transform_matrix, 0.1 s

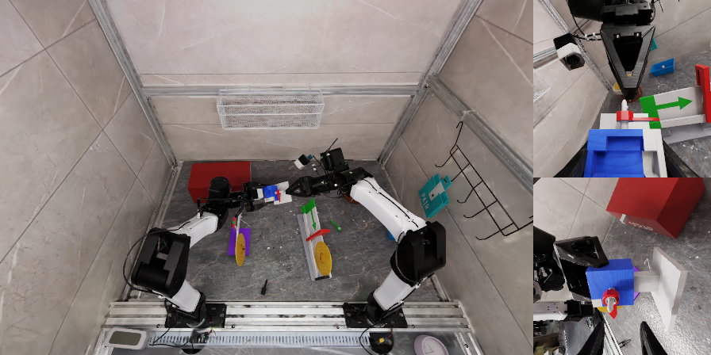R 351 -27 258, 11 84 -53, 47 -51 -72, 34. L 352 57 241, 24 -97 -7, -84 -17 -51, 56. Camera -116 60 901, 64 0 -77, 0 -100 0
right matrix: 0.874 0.474 0.108 0.351 0.172 -0.509 0.844 -0.027 0.455 -0.718 -0.526 0.258; gripper: 0.034
left matrix: -0.477 -0.844 0.245 0.352 -0.187 -0.175 -0.967 0.057 0.859 -0.507 -0.075 0.241; gripper: 0.056

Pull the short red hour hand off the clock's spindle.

right matrix: 0.854 0.510 0.103 0.352 0.175 -0.467 0.867 -0.019 0.490 -0.722 -0.488 0.270
left matrix: -0.478 -0.844 0.245 0.352 -0.187 -0.175 -0.967 0.057 0.858 -0.508 -0.074 0.241; gripper: 0.016
